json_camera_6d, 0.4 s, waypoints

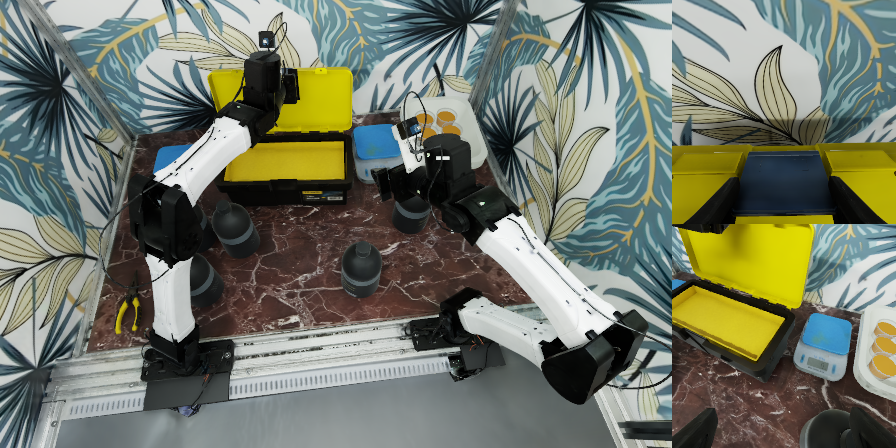R 123 -122 741, -39 -43 82, 89 -40 22, 90. L -140 -356 845, 1 -69 73, 100 0 -2, 60. Camera 852, -2 -51 -86
{"right": {"position": [0.123, -0.122, 0.741], "rotation": [-0.237, -0.810, -0.537, 0.889, -0.404, 0.217], "gripper": 0.090}, "left": {"position": [-0.140, -0.356, 0.845], "rotation": [-0.018, -0.728, -0.686, 1.000, -0.004, -0.022], "gripper": 0.060}}

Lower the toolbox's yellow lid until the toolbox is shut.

{"right": {"position": [0.123, -0.122, 0.741], "rotation": [-0.237, -0.810, -0.537, 0.889, -0.404, 0.217], "gripper": 0.090}, "left": {"position": [-0.140, -0.306, 0.807], "rotation": [-0.018, -0.764, -0.646, 1.000, -0.007, -0.020], "gripper": 0.055}}
